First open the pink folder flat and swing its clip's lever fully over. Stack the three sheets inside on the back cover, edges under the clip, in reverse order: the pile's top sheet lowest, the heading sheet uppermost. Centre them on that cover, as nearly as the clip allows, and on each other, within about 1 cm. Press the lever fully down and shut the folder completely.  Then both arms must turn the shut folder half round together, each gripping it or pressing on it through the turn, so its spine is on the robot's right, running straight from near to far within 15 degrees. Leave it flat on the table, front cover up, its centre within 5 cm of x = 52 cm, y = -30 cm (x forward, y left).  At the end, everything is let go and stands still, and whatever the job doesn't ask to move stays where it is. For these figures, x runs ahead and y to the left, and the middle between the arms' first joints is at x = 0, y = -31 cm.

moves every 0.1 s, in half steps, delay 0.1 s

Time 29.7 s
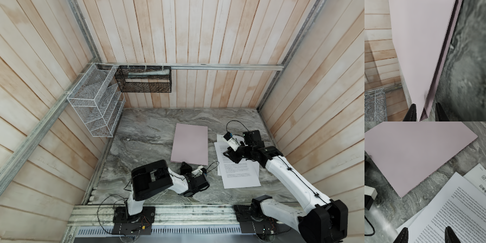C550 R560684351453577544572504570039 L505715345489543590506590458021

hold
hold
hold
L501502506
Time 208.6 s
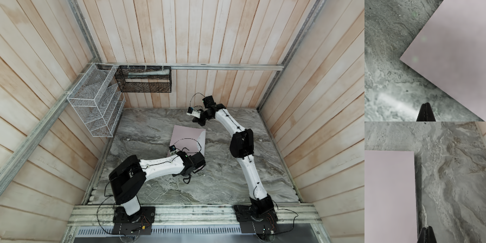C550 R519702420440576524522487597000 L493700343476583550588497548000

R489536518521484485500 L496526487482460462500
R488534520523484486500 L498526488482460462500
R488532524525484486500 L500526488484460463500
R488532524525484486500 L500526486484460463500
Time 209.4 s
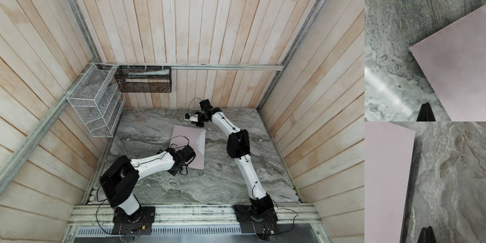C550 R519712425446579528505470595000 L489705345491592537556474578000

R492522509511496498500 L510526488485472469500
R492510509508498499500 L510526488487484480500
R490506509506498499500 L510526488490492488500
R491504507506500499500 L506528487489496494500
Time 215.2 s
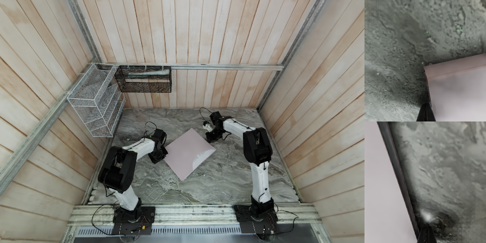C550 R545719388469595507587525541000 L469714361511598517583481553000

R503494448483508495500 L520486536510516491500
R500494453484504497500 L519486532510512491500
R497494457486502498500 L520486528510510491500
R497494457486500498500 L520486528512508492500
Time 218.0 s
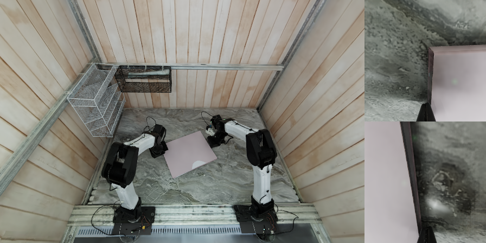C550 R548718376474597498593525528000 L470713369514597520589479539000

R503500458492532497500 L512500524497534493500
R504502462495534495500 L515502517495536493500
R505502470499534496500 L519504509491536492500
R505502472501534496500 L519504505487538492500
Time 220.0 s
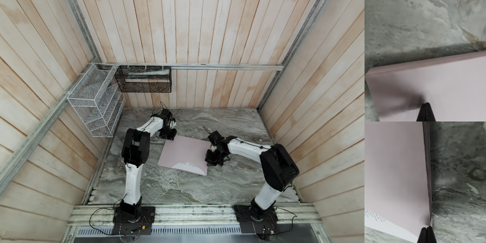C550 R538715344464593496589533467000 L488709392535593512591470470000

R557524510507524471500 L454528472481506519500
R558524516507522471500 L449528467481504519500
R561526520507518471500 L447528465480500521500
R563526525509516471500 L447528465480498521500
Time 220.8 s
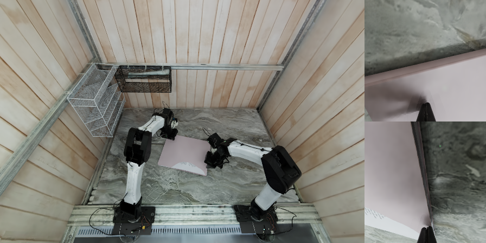C550 R537715342464593496587532461000 L489710392535593508589470465000

R553518523509510473500 L457522477485494516500
R544516517508506475500 L465522478487496514500
R535514512508504479500 L475522480490496511500
R527512509505502483500 L481520481490498511500
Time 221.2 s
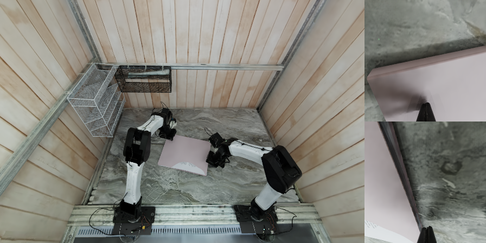C550 R541716344470595500587527459000 L486710392532594507590472466000

R519510507504502488500 L481520481490498511500
R513506504501502492500 L481520481490498509500
R506506503 L481520481490498509500
R502504500 L481520481490498509500
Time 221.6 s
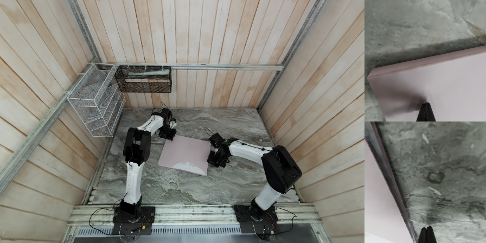C550 R544717345475597502588523459000 L486710392532594507590472466000

L483520481490498509500
L483520481490498509500
L483520483490498509500
L483520483490498509500
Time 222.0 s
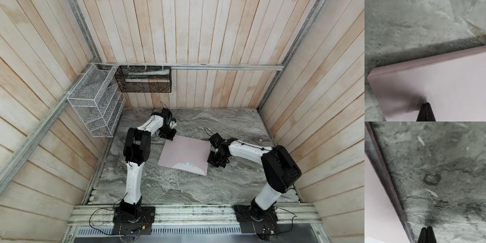C550 R544718345476597502588522459000 L486710392532594507590472466000

L483520481490498509500
L483520481490498509500
L483520483490498509500
L483520483490498509500
L483520483490498509500
L491508490490498509500
L498496500490498509500
R499498516502496502500 L502482500493498507500
R503496531506492503500 L504468501
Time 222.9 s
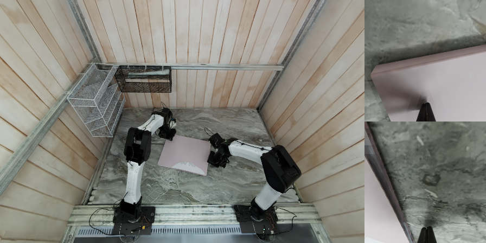C550 R544718345477597502588522458000 L485710391529596504591474467000

R505494543508488503500 L477470502496494501500
R505492545508486503500 L458472509494490497500
R501494533506486503500 L465476516499490494500
R500496526506486503500 L462478518499490494500
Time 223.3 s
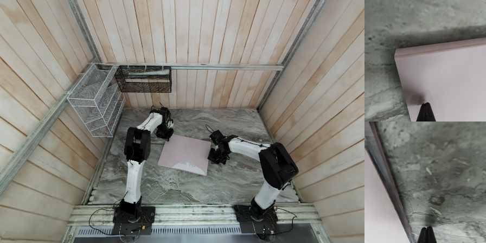C550 R545718351476597503589523461000 L478710390523597498594478473000

R501496520504486503500 L475478516501494492500
R502496525506488503500 L481478517503496492500
R500494522506488503500 L489476516504498490500
R500496514504490503500 L499486518506498491500
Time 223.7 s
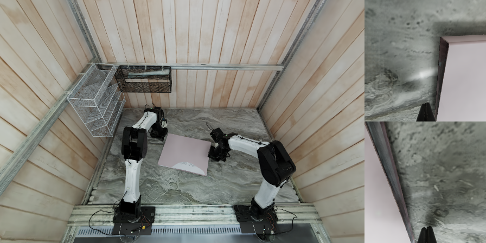C550 R546718354475597504590524465000 L470711391521598495595478479000

R496498510504492503500 L513492520508500489500
R497498506502494502500 L521498518510502489500
R497498504 L525500518510502489500
R497498504 L525502518510502489500
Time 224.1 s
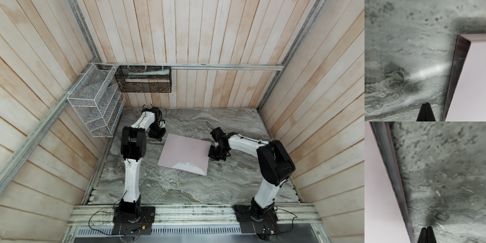C550 R546718355475597504591525467000 L467712391521598494596478480000

R497500504 L525504518512502490500
R497502504 L525506518512502490500
R497502504 L525502518512502490500
R497502506 L527492523512502490500
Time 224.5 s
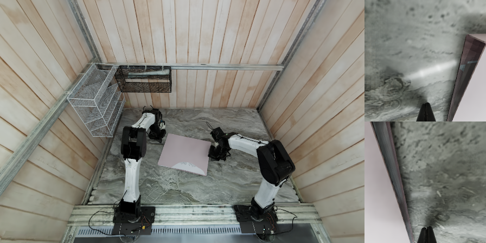C550 R546718355475597503591525468000 L467715390521598493596478480000

R497500506 L527488523512502490500
R497500506 L525488520512502490500
R497498506 L525486520512502490500
R499498506 L527486521512502490500
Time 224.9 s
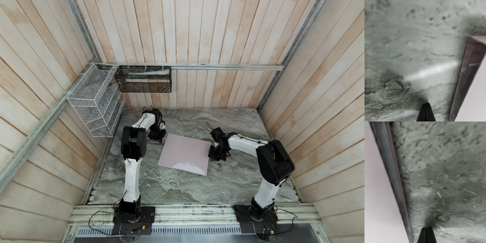C550 R546718355475597503591525468000 L467715391521598493596478480000

R499498504 L523486520510502489500
L519488517510500489500
L516488511507500493500
L512488504
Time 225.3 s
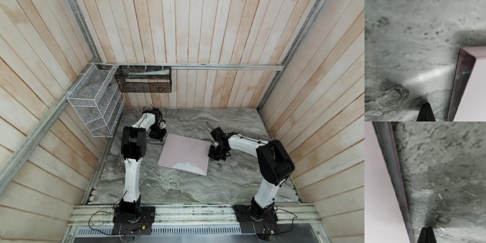C550 R546718355474597504591526468000 L469715393524597497595476479000

L507490497
L503490494
L499490496
L498490498
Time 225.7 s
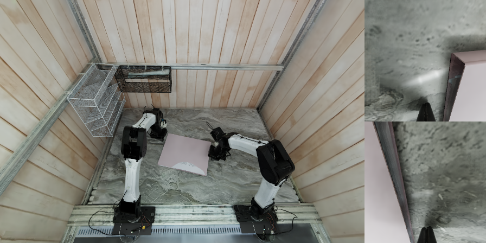C550 R546718355474597504591526468000 L470715393525597498594475478000

L498490498
L498490498
L498490498
L498494498
L498498498
hold
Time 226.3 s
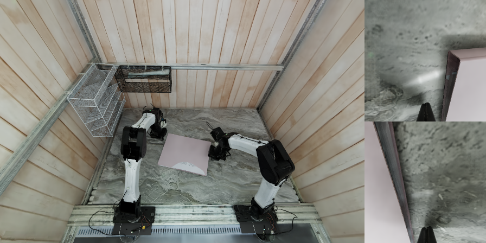C550 R546718355474597504591526468000 L470713393525597499594475478000

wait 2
R489500502 L509502497
R481500505 L521502493
R473502506 L530502493498500500500
R471506503 L536500494
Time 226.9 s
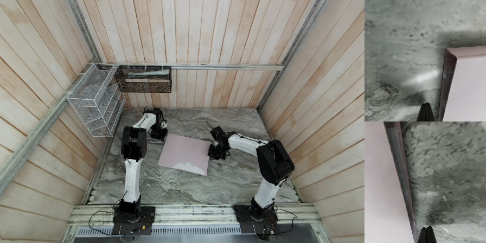C550 R545717357473596505591527469000 L472714392525597497594475479000

R477508490496504497500 L526498502500502500500
R487508484496508497500 L517498509500504498500
R489506480496510499500 L516498511500506498500
R490506476496510499500 L520500514501510496500
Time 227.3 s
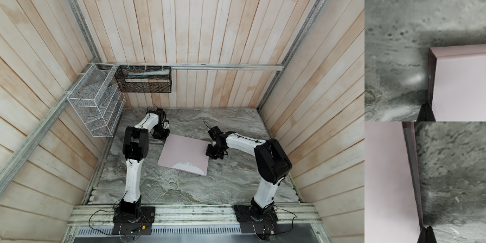C550 R542717357474597505591526468000 L474713392524597497595476478000

R489506470496512499500 L528506513501514496500
R490502464498516500500 L532514514499518496500
R488498462498520502500 L534522514497522495500
R490492462500522502500 L530530513494524497500
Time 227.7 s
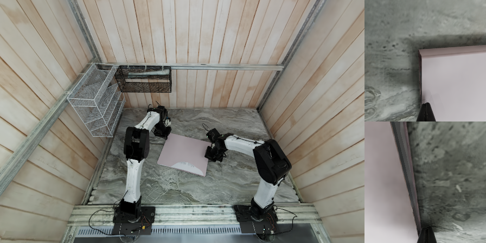C550 R541719353475597503590524463000 L478710394525597499593476473000

R492494464500524502500 L524532512494524497500
R492496464500526500500 L525530510494526497500
R491496466500526500500 L527528509496526497500
R491496468500526500500 L527528509497526495500
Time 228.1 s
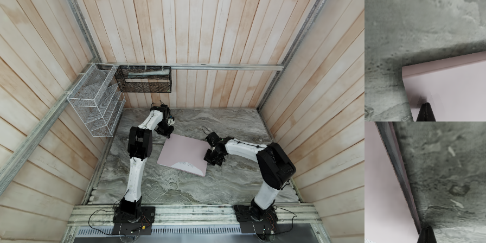C550 R539718348474597504585525454000 L482710396526597497590475464000

R495498479500520500500 L520528503496520497500
R495498481502520500500 L518530503499518496500
R497498481502520498500 L518530503499518496500
R495498479502518498500 L519530507501518494500
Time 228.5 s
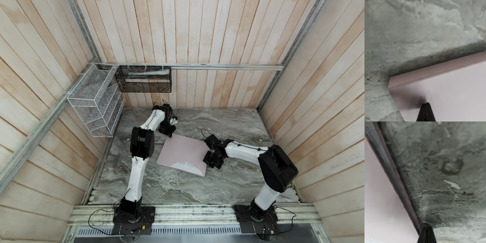C550 R538718344474597505581524446000 L484710397526596496586475456000

R495498479502518498500 L523530510503518492500
R497498481502518498500 L523530510503516492500
R497498481502518498500 L524530514505516493500
R498498486502516498500 L522530514503514492500
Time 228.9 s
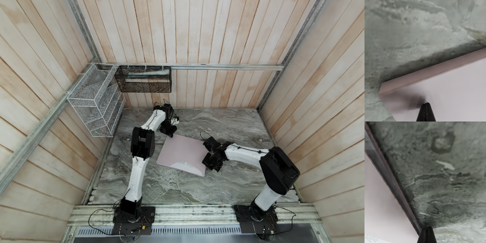C550 R536718341475597506577524441000 L486709397528596497583474450000

R500498490504512499500 L516530511501512494500
R503500494504508499500 L512532512501508496500
R505500495504506499500 L510532512501506496500
R505500497504504499500 L508530512501506496500
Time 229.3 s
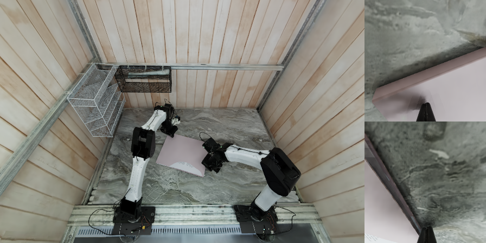C550 R536718340475597506574524438000 L488709397529596497581474447000

R505498497504504499500 L508530512501506496500
R505498497 L507526509
R504500499 L503526505
R504502499 L502526502
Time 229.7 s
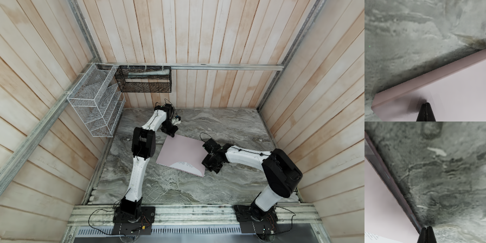C550 R536717340475596508573525437000 L488710398530595497579473445000

L500526500
L500526500
L498526500
L498526500
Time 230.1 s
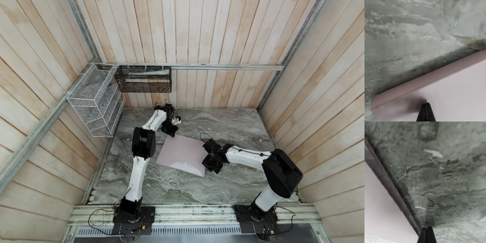C550 R536718340475596509573525436000 L489710398531595497579472445000

L498526500
L500526500
L500526500
L498526500
L500510500
L500496500
R509500510500492500500 L500484500
R519498521502484498500 L498474498
R523498534504476499500 L473476493491488503500
R523496544504470499500 L449476487488478502500
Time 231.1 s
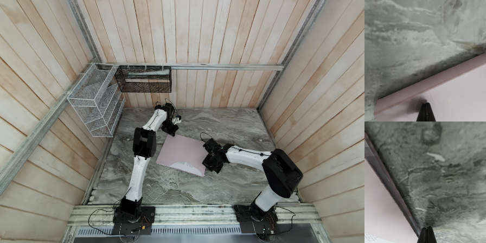C550 R537718341476597509576525440000 L489710399531595497579472445000

R516496551504468501500 L430478484484468501500
R510498550502464500500 L416480484480460501500
R509502544500464500500 L410480481479458505500
R508502538500466500500 L408480479480462509500
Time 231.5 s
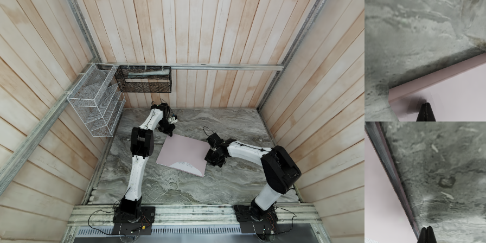C550 R541717349475596510583526450000 L484710400536593494583465456000

R508502528498472500500 L423480477482468511500
R504504515496480499500 L441492476487478514500
R501506508496488501500 L457502477491486515500
R499508504496492501500 L475500482494492509500
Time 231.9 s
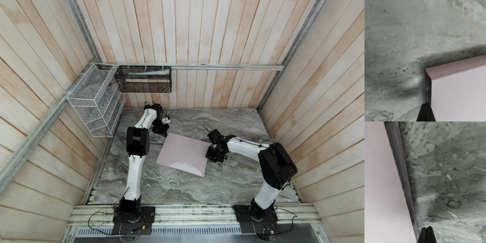C550 R542716353475597509588526460000 L474712399536593491588464470000

R499508504495496503500 L485488495503494507500
R499508504495498503500 L488478502505494505500
R499510504495498503500 L488484500505494505500
R499512504 L488490500503494507500
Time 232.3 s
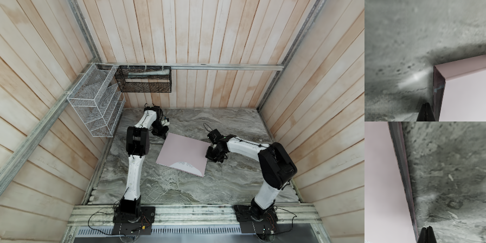C550 R542716353475597508589526462000 L474715397534593489589464471000

R499512504 L488490498503494507500
R499510504 L488496500503494507500
R497504504 L486502498501494506500
R497504506 L486500498501494506500
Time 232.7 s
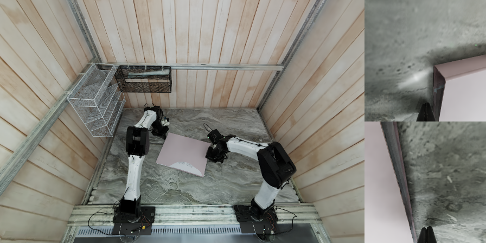C550 R542717353475597507589526462000 L474715397535593490589464471000

R497504506 L486500498501494506500
R497502506 L486500498501496506500
R497498506 L486500498501496506500
R497496506 L488500498501496506500
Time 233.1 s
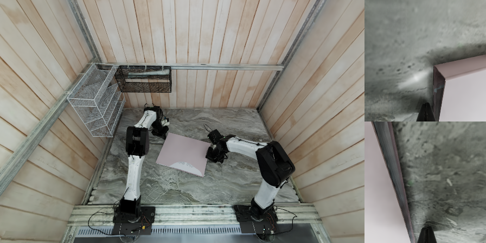C550 R542718353474597506589526462000 L474715397535593490589464471000

R497496504 L488500498501496506500
L486500498501496506500
L486500498501494506500
L488500498501496506500
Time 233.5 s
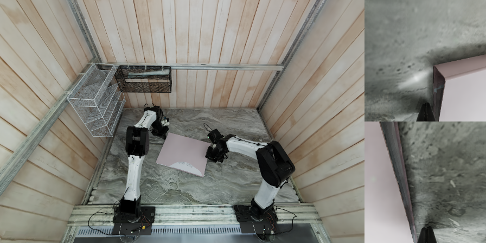C550 R542718353474596506589527462000 L474715397535593490589464471000

L488500498499496506500
L488500498499496506500
L488500498499496506500
L488500498499496506500
L488500498499496506500
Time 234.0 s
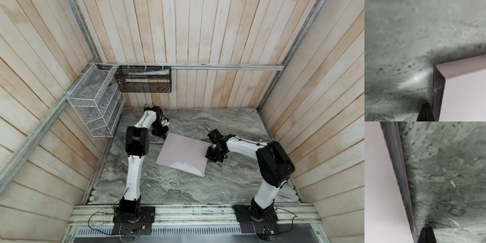C550 R542718353474596506589527462000 L474715397535593491589464471000

R493500503 L497500495499498506500
R485500504 L505498493
R479500507 L514496490
R477504504 L516496489
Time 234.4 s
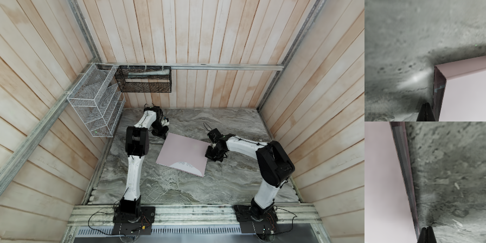C550 R541717355473596507588528462000 L474715397535593491589464473000

R481506493496502497500 L517496493
R489506484494504497500 L519496495500506502500
R495504481496508497500 L523496498500508500500
R495504479496510497500 L526496500500512500500
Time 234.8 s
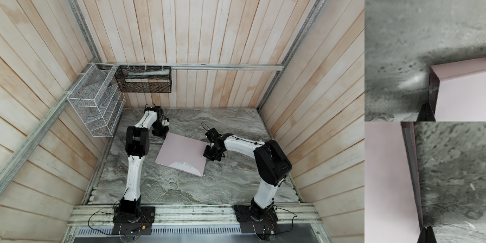C550 R539717355473596507588527461000 L474715397532594492591467473000

R496504475496510497500 L530496503500514498500
R497504471496510497500 L532496501501514494500
R497502469498510500500 L533496497499514494500
R498498477500510500500 L531496495499514494500
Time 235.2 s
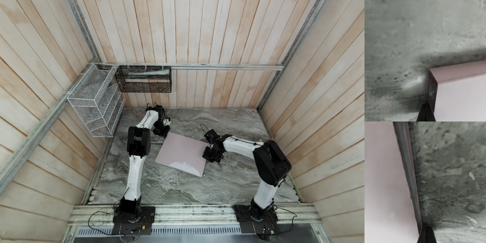C550 R538719353475597505587525457000 L475715399531595493590469470000

R499494484502508500500 L529496495497512493500
R499492492 L524496490497510493500
R499492494 L522496490497508493500
R499492494 L522496490497506493500
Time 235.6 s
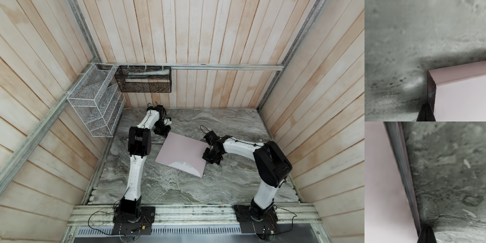C550 R538719351475597505585525454000 L476715399530595493589469467000

R499492494 L522496490497506493500
R501494494 L522496490497506493500
L520496491497504493500
L516496490495502495500
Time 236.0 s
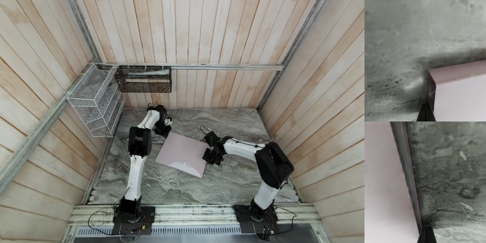C550 R538718350475597506585525454000 L477715399531595493589469465000

R497498506 L512496492495502495500
R495498505 L507496493495500495500
R495498505 L507496493
R493498505 L505496493
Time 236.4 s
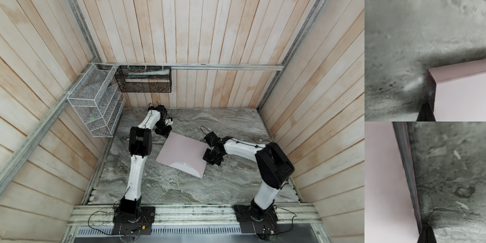C550 R539718350476597506585524453000 L478715399532595492588468465000

R493498505 L503496492
R493498505 L503496492
R493498505 L503498492
R493498505 L503498492
R493498507 L503498492
R495498507 L503498492
R495498507 L503498494
R495498507 L503498494
R495498507 L503498494
R495498507 L503498494
R495498507 L503498494
R495498507 L503498496
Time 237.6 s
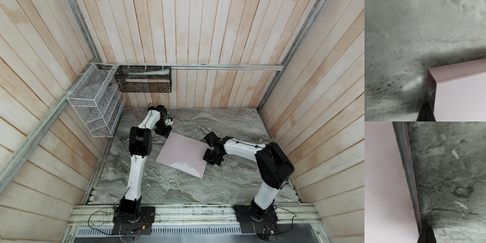C550 R539718349477597506585523454000 L478715399532594491588467465000

R495498507 L503498496
R495498507 L503498496
R495498507 L503498496
R495498507 L503498496
R495498507 L502498498
R495498507 L502498498
R495498507 L502498498
R495498507 L504498499
R492498497502504502500 L512498502505506497500
R490498488500510502500 L519498505507510495500
R489498480500516502500 L527498509511514494500
R487498471499518504500 L535498512513518492500
R487496469499520504500 L540498515516520490500
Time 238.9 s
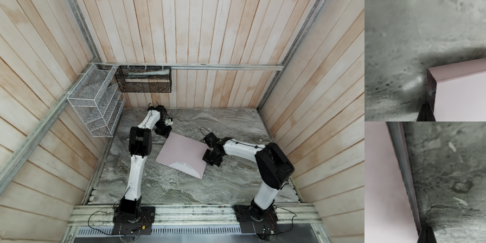C550 R538719348477597506584523450000 L479715399533594491587466463000

R489494472499522504500 L544498516516520489500
R490492476502524502500 L544498517518520489500
R490492478504524503500 L542498517518520489500
R491492482504524503500 L542500515518522489500
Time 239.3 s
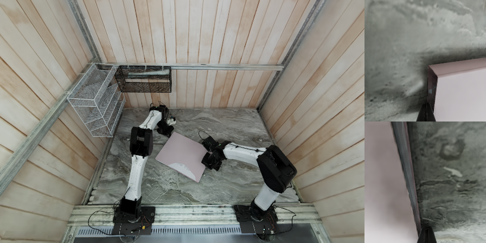C550 R536719342477597505579522443000 L483714400537593493582464455000

R490492484504524503500 L540502515516522490500
R493492491506522501500 L536502512516520490500
R495492495508518499500 L533504512513518492500
R498492500511516498500 L531502511513516492500
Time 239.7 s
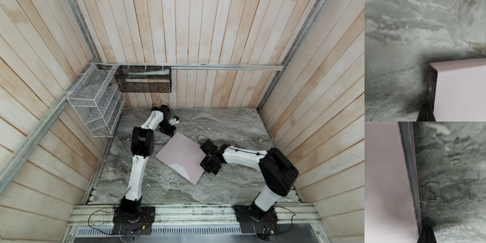C550 R534719337476597505574521436000 L487714400541591495576463446000

R500492502511512498500 L531502511512514492500
R500492502513510496500 L531504511512514492500
R500492502515508496500 L531504511512514492500
R503492509515506496500 L527502511511512494500
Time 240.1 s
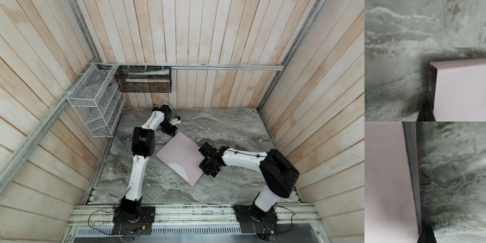C550 R532719334477597505571521433000 L490714401544590495571462442000

R507492517515506496500 L521502510511510496500
R512492522515506496500 L514502511510506500500
R514494525515504496500 L511502508508506499500
R514494525515504496500 L509502506506504501500
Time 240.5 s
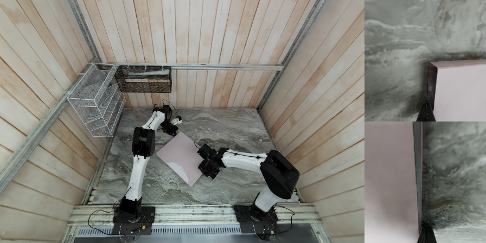C550 R531719333476597505570521432000 L492713401546589496569461439000

R514494523515504496500 L509502506506504501500
R511494520513502496500 L508504503
R509494518511502496500 L506504501
R504496513507502497500 L502504500
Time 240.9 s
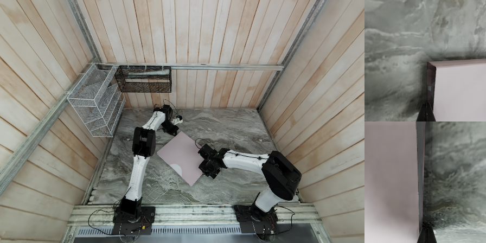C550 R532718334477597509570523432000 L493713402547588498568462437000

R502496511
R499496508 L499502496
R497496506 L499502496
R497496506 L499502496
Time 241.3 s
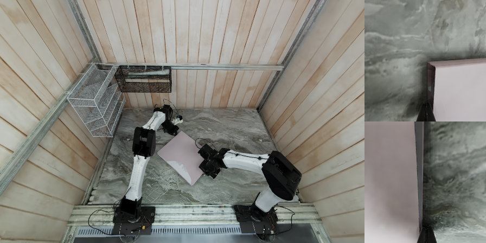C550 R532718335479597511570523432000 L493714402547588498567463436000

R497496506 L499500496
R497496506 L499502496
R497496504 L499502496
R497496504 L499500496
R497496506 L499500496
R497496504 L499500496
R497496504 L499500496
R492496497504500501500 L507500497500504498500
R488496490 L516500499505510495500
R484496485506502501500 L525500498506514491500
R481498481506502501500 L533500499506516489500
R481500481506504501500 L535500500507516485500
